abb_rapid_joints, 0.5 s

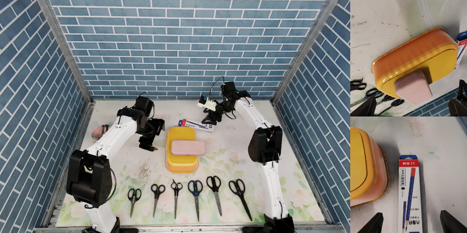R joints 12 146 139 -62 -34 -58, 536 -101 99, 18 62 -76, 97 -25 2, 67. L joints -17 101 85 -55 20 -87, 364 131 152, 20 -42 -89, 87 -34 35, 87. Camera -118 78 887, 64 -2 -77, -1 -100 2
T_ROB_R: MoveAbsJ [11.9,146.3,139.3,-61.7,-34.3,-58.2], vmax, fine, tool0;
T_ROB_R: g_MoveTo 66.6;
T_ROB_L: MoveAbsJ [-17.1,100.8,85.5,-54.7,19.6,-87.2], vmax, fine, tool0;
T_ROB_L: g_MoveTo 86.7;

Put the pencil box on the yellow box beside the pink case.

T_ROB_R: MoveAbsJ [13.2,154.2,150.5,-69.5,-29.3,-57.3], vmax, fine, tool0;
T_ROB_R: g_MoveTo 65.7;
T_ROB_L: g_MoveTo 88.1;
